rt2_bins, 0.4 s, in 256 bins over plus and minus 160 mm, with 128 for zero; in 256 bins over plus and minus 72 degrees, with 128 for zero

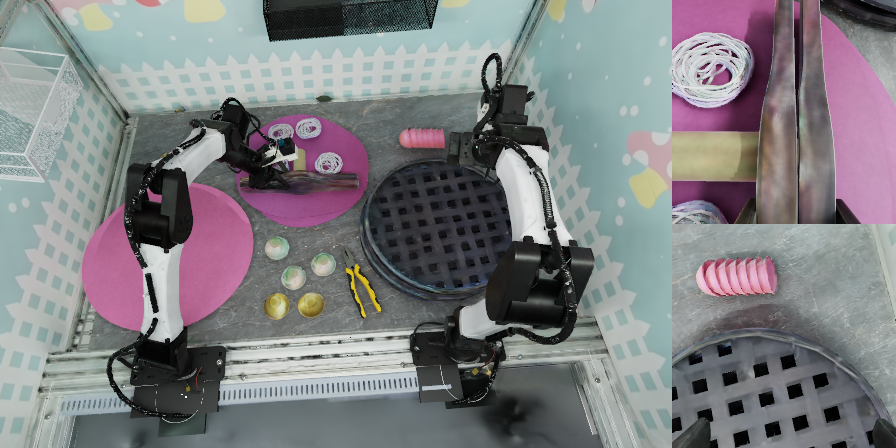R 376 -371 199, 55 -9 -83, -16 -99 0, 93. L 437 67 54, -5 -68 -73, -100 0 7, 39. Camera -139 -50 899, 46 -1 -89, -6 -100 -2

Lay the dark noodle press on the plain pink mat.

0 128 128 128 128 128 128 0 131 127 141 127 126 128 194
